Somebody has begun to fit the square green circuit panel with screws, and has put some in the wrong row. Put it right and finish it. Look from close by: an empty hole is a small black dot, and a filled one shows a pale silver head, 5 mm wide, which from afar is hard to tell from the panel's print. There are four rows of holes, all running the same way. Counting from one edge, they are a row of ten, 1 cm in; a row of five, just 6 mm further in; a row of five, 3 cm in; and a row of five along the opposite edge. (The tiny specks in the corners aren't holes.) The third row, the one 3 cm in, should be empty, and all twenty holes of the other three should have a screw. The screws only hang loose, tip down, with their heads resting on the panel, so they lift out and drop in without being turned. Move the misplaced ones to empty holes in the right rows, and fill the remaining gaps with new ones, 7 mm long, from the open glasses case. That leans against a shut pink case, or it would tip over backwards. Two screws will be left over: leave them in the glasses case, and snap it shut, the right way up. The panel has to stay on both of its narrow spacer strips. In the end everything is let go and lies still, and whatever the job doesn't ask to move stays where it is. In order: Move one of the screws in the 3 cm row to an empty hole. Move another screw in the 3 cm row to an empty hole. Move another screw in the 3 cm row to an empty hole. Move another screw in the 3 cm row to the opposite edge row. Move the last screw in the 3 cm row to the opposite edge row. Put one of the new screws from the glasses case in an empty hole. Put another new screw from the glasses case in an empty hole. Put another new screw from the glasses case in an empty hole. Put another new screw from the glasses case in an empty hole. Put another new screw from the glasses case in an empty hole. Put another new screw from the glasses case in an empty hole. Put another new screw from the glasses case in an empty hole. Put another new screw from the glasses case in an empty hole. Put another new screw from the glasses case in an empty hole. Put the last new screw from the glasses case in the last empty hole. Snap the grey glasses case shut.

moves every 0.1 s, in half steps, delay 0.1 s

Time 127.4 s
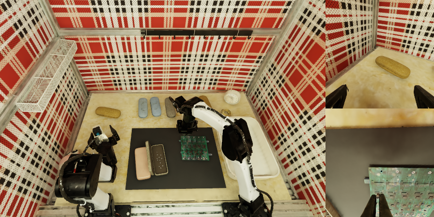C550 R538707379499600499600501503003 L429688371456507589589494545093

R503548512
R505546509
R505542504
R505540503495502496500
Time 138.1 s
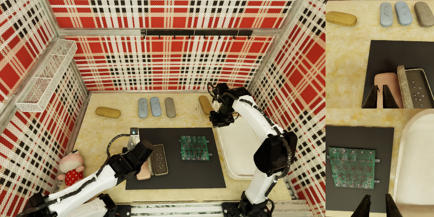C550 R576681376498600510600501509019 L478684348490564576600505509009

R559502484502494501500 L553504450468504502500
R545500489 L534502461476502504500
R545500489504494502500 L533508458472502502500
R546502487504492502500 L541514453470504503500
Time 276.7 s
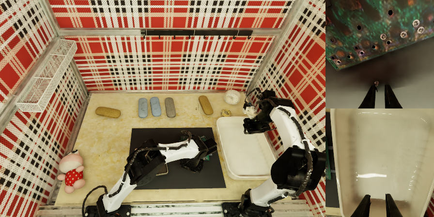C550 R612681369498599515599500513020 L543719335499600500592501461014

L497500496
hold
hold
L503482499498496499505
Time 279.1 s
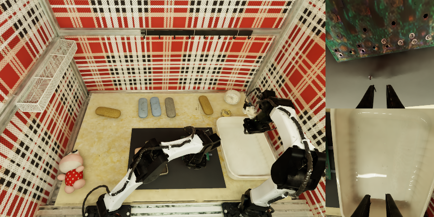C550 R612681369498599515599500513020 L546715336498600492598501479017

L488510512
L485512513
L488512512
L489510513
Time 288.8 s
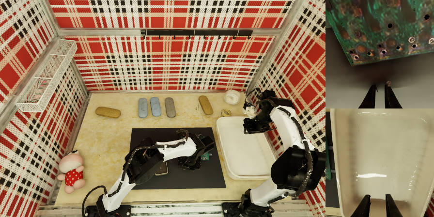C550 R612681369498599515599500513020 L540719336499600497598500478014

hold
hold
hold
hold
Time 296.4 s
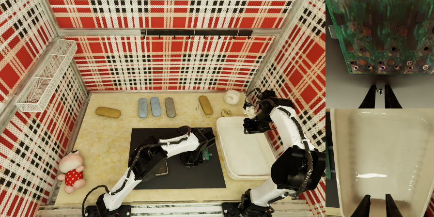C550 R612681369498599515599500513020 L544719340499600492600501498014

L498492499
L496492498
L496494498
L495494497
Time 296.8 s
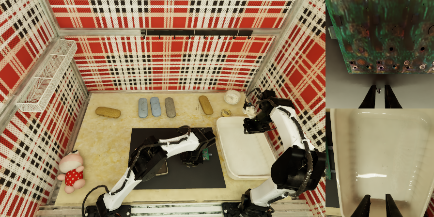C550 R612681369498599515599500513020 L544719340500600492600500498014

L496496498
L496496498
L498496499
L500496500
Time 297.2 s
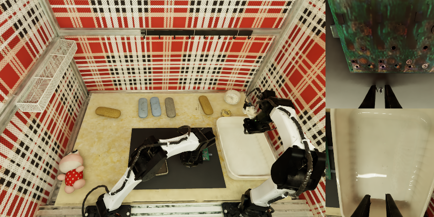C550 R612681369498599515599500513020 L543719340499600492600501498014

L500496500
L500496500
L500496500
L500496500
L500496500
L500496500
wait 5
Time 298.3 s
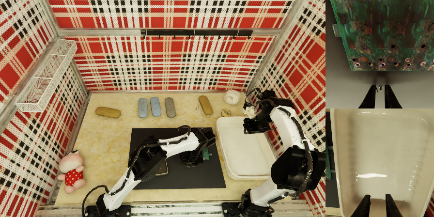C550 R612681369498599515599500513020 L543718340499600492600501498014

hold
L500508500
L500514500
L500516500
L502516501
L504512502
L505510503
L504512502
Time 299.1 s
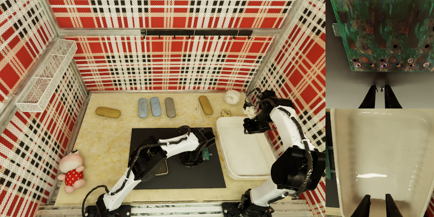C550 R612681369498599515599500513020 L543718340499600492600501498014

L504510502
L504510502
L502510501
L500510500
L498510499
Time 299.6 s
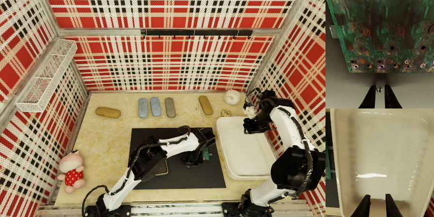C550 R612681369498599515599500513020 L544718340500600492600500498014

L498510499
L496510498
L496508498
L496508498
L498508499
L498508499
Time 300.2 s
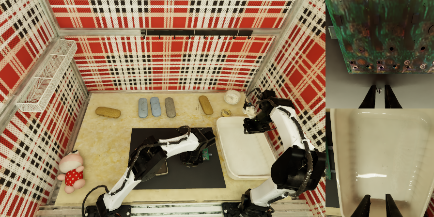C550 R612681369498599515599500513020 L544719340500600492600500498014

L498504499
hold
hold
L500502500500500500495
L500502500500500500495
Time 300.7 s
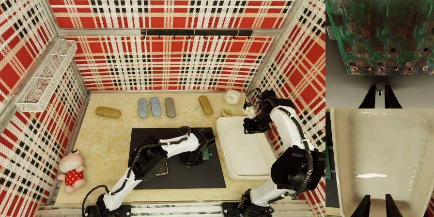C550 R612681369498599515599500513020 L544719340500600492600500498013

L498500499499500502495
L496500498501500503495
L496500498501500503495
L496500500
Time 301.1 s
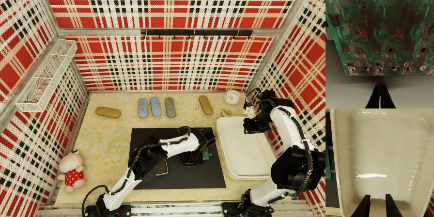C550 R612681369498599515599500513020 L544719340500600492600500498003

L496500500
L496502500
L496502500
L496502500
L496502500
L496502500
L496502500
L496502500
L496502500
L496502500
L496502500
L496502500
L496502500501500503513
L496502500501500503513
L496502500499500502510
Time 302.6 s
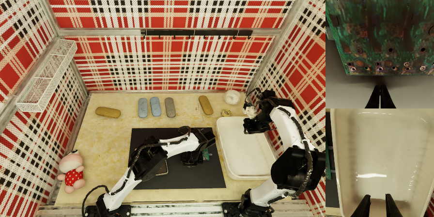C550 R612681369498599515599500513020 L544719340500600492600500498008

hold
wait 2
L499484497500500500506
L499468497500500500506
L501466494
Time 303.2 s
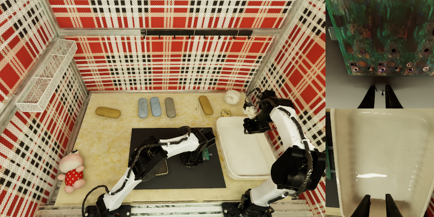C550 R612681369498599515599500513020 L543719340499600492600501498017

L503466493
L506472496
L508476502
L508476502503500495500
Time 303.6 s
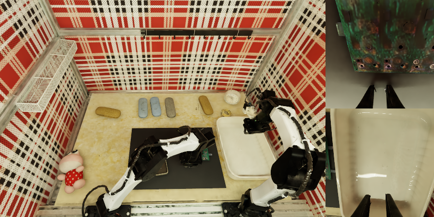C550 R612681369498599515599500513020 L542719339496600491600503498018

L508476502503500495500
L508476502503500495500
L510476503503500495500
L508476502503500495500
L510476503503500495500
L510478503503500495500
L510480503503500495500
L506484501
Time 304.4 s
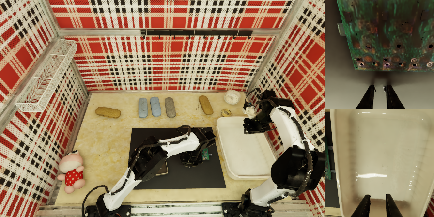C550 R612681369498599515599500513020 L542718340497600491600503498018

L504488500
L503492499
L503496499
hold
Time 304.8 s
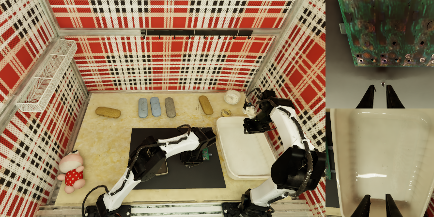C550 R612681369498599515599500513020 L543716340498600492600502498018

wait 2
L496502489504498500495
L493502481507498499495
L491504478512500499500
L492504485514500498500
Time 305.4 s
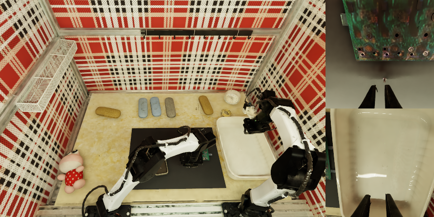C550 R612681369498599515599500513020 L542715337498600493600502498014

L496508498512498499500
L498516508509498500500
L501524512506498501500
L497530510506498501500
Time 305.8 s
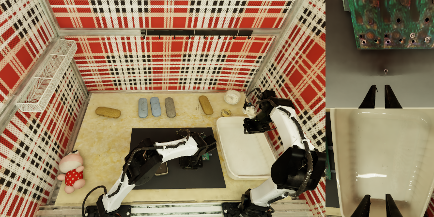C550 R612681369498599515599500513020 L542715335500600497600500498014

L494534508
L493530505
L497522507
L498516508
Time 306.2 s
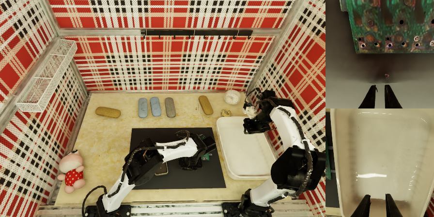C550 R612681369498599515599500513020 L542717335500600497600500498014

L497516507
L495516506
L495516506
L494514504
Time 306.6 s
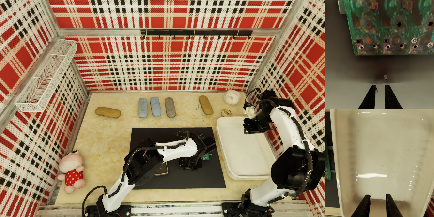C550 R612681369498599515599500513020 L542717335501600499600499498014

L495512502
L496510503
L497508501
L497506501
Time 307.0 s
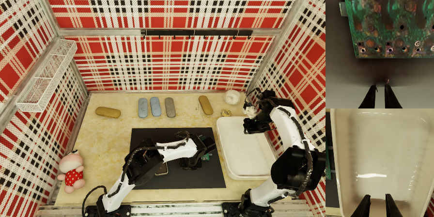C550 R612681369498599515599500513020 L542718336500600500600500499014

L498506499
L498506499
L498506499
L498506499
L498504499
L499504497
L499504497
L499504497
hold
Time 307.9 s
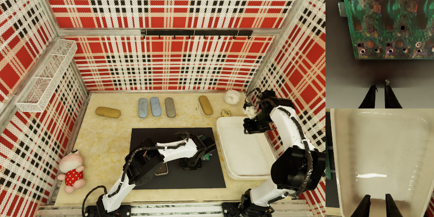C550 R612681369498599515599500513020 L542719336500600500600500499014

hold
L500480500497496501505
L501462503496492500505
L507462508494486499500
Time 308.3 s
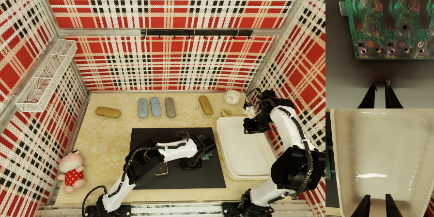C550 R612681369498599515599500513020 L541718336499600499600501499017

L511472510492482498500
L509488509489478499500
L504498506488480501500
L501504503488480501500
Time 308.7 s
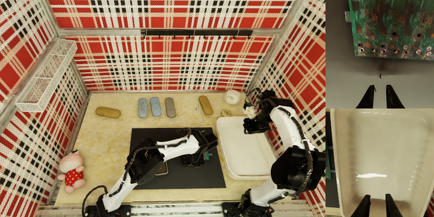C550 R612681369498599515599500513020 L544715338500600498600500507018

L500504500489480499500
L501502498490484497500
L503498499493490497500
L504496497495494497500
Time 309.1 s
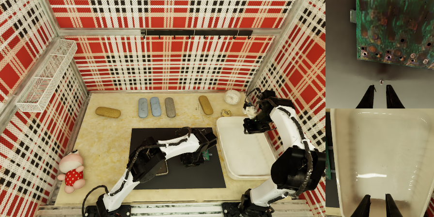C550 R612681369498599515599500513020 L544716338499600494599502515018

L504494497496496498500
L504494497
L503494499
L503494499
